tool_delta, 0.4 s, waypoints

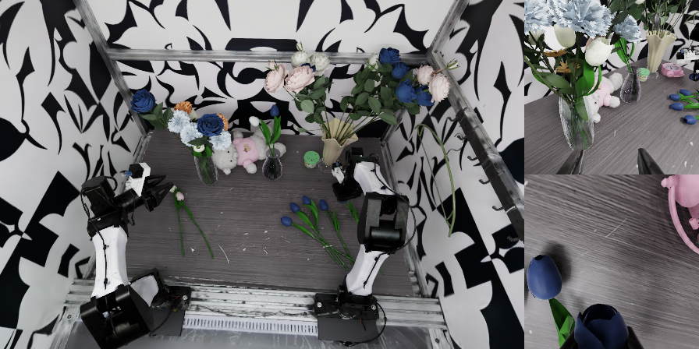R 311 919 520, 3 100 8, 96 -6 28, 26. L -298 719 466, 70 18 69, 70 -3 -71, 38. Camera 997, 0 83 57, 100 0 0

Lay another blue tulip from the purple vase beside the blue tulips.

R490493551506496500492 L500501500500499501501
